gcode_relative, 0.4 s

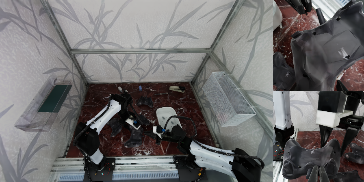R 140 -2 205, 18 98 -8, 98 -18 5, 2. L 196 86 175, -35 -40 -85, -73 68 -2, 52. Camera -82 64 912, 62 -2 -79, -2 -100 0

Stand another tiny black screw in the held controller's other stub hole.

T1 G91 G1 X-0.9 Y12.8 Z-9.1 A-1.5 B1.2 C1.1 S0.0
T2 G91 G1 X0.0 Y0.0 Z0.0 A0.0 B0.0 C0.0 S11.2
